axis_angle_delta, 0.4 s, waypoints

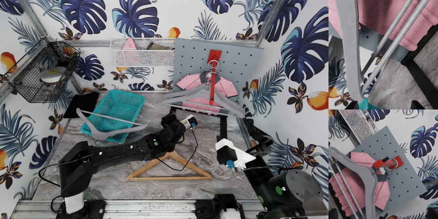R 165 -263 423, 97 25 2, 12 -55 83, 93. L 363 -113 217, 94 -20 -28, -34 -46 -82, 53. Camera -55 -61 798, 63 0 -78, 0 -100 0

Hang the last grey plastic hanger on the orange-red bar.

right position: 0.0 0.0 0.0
left position: -0.3 12.4 0.0; rotation: -0.71 0.24 0.66 47.4; gripper: 5.4
